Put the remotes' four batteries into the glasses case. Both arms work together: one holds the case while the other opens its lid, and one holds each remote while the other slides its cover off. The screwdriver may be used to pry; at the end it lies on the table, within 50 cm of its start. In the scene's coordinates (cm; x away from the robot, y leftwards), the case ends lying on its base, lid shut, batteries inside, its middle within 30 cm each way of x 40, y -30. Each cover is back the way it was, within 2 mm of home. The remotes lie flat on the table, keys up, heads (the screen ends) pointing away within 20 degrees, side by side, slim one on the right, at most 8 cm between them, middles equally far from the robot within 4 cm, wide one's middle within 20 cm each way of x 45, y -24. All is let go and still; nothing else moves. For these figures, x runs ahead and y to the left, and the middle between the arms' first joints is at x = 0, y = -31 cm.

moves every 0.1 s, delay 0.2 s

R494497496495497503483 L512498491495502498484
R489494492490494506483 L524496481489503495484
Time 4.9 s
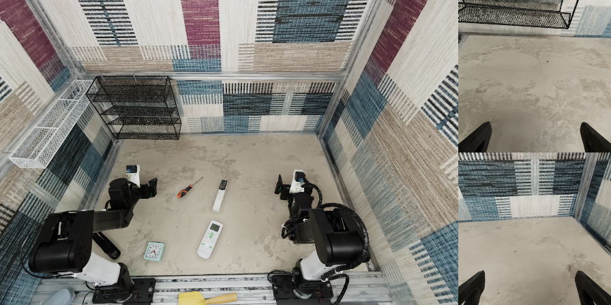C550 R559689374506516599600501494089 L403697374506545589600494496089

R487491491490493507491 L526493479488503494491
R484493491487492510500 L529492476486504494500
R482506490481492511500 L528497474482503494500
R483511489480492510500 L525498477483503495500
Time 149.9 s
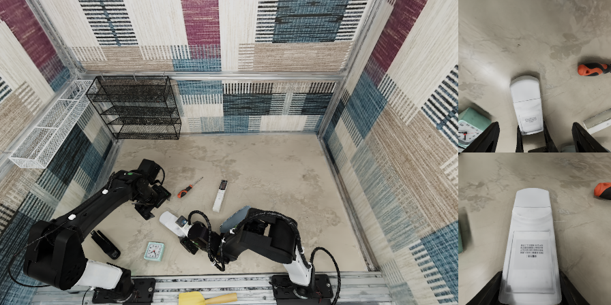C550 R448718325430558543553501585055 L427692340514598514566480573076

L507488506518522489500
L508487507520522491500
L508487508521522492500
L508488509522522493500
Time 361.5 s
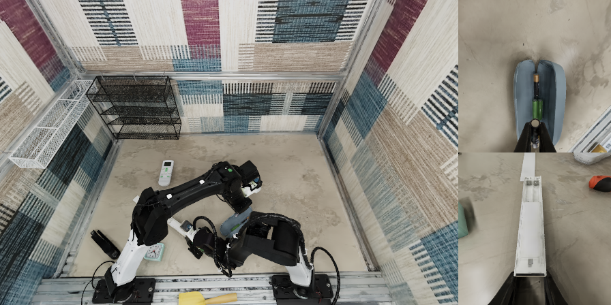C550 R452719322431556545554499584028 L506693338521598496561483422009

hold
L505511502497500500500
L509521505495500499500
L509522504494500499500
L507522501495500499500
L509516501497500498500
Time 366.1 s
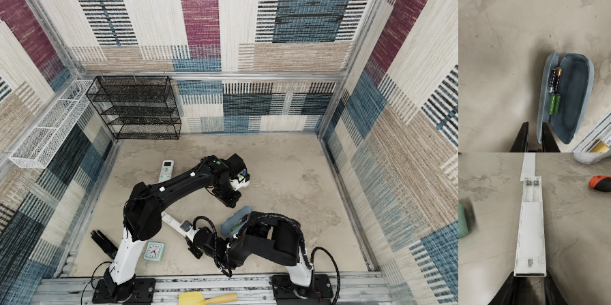C550 R452719322430556545554499584028 L492696345521597490571478433036

L465488518503483501500
L465486519504481501500
L468487516503483502500
L466488519503482502500
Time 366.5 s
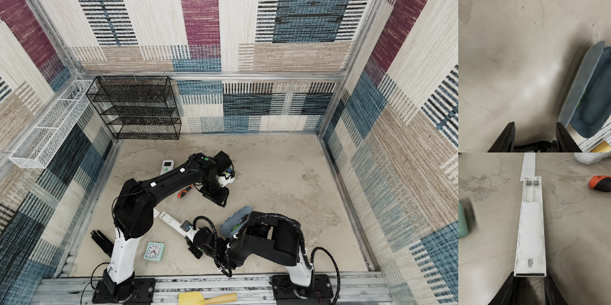C550 R452719322430556545554499584028 L482697349520598491580479445043

L463490519503480503500
L466491514502483503500
L463490515502481503500
L462490516503480503500
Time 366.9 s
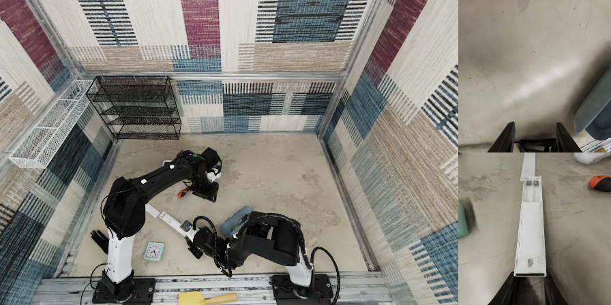C550 R452719322430556545554499584028 L471698353518598493590481461043

L467490512503483503500
L464491513502482503500
L462491512502480503500
L467491509502483503500
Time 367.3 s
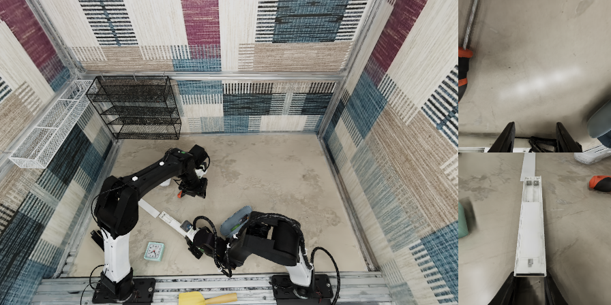C550 R452719322430556545554499584028 L460699357516599495597484480043

L462492508502481504500
L461492508502480504500
L467492505502484504500
L463492505502482504500
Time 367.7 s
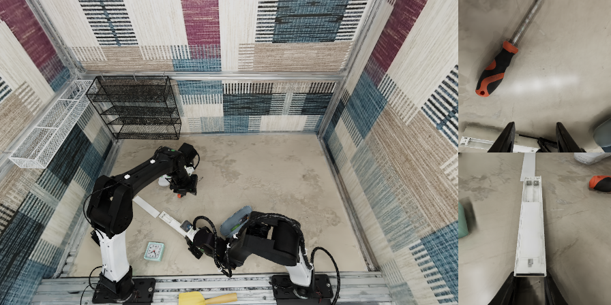C550 R452719322430556545554499584028 L450700360514599496599486499043

L460492504502480504500
L467492502501483503500
L463492502501481504500
L461493501501480504500
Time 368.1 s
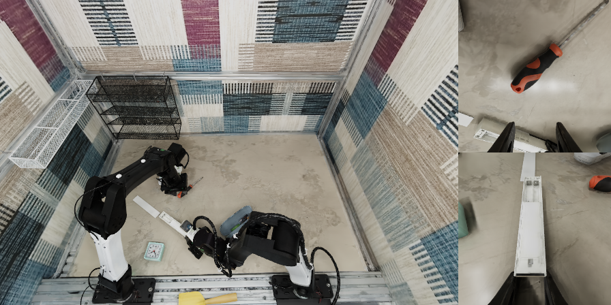C550 R452719322430556545554499584028 L439700361512599497598489518043

L468493498501484504500
L463493497501481505500
L460493496501480505500
L468493496501484504500
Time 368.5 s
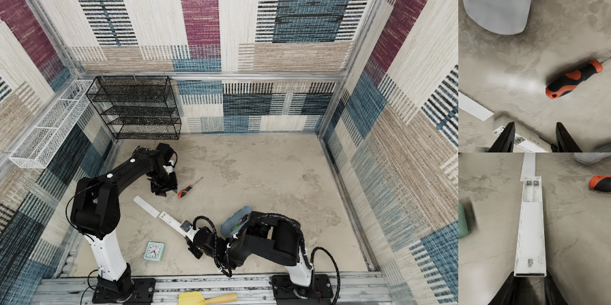C550 R452719322430556545554499584028 L431701361510599498594492533043

L462493496501481505500
L461494495501479505500
L469494494501484504500
L464494494500481505500
